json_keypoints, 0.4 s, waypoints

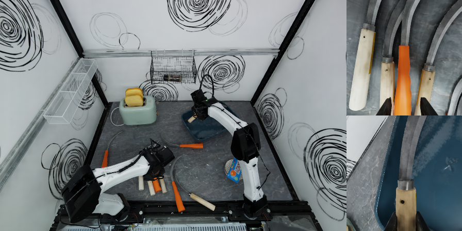R 520 -111 142, 56 -6 -83, -66 -63 -40, 20. L 172 162 70, 23 11 -97, 39 -92 -1, 33. Camera -125 61 883, 65 -1 -76, -1 -100 0
{"right": {"points": [453.2, -103.3, 241.5, 533.5, -98.1, 150.3, 507.0, -123.4, 134.3]}, "left": {"points": [144.4, 149.1, 186.1, 182.6, 137.8, 69.9, 161.8, 186.1, 70.3]}}

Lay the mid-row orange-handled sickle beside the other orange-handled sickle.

{"right": {"points": [491.8, -108.0, 242.4, 570.3, -116.0, 151.4, 556.2, -126.9, 142.4]}, "left": {"points": [144.8, 148.7, 186.2, 182.8, 137.8, 70.0, 162.3, 185.3, 70.3]}}
